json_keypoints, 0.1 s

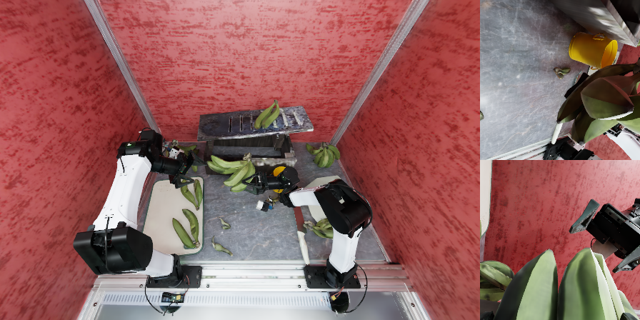R 306 37 196, -10 99 6, -23 -8 97, 73. L 314 221 274, 25 -70 -67, 34 -59 74, 89. Camera -51 59 797, 63 -1 -77, 0 -100 1
{"right": {"points": [318.4, -82.6, 188.9, 316.6, 40.1, 150.6, 295.6, 33.0, 240.5]}, "left": {"points": [283.8, 304.9, 354.7, 332.6, 189.1, 314.7, 295.7, 253.1, 234.0]}}

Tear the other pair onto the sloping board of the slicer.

{"right": {"points": [316.9, -81.9, 190.4, 313.6, 40.5, 157.3, 294.7, 33.9, 237.1]}, "left": {"points": [298.4, 290.0, 370.6, 349.2, 169.5, 352.6, 322.9, 222.6, 259.8]}}
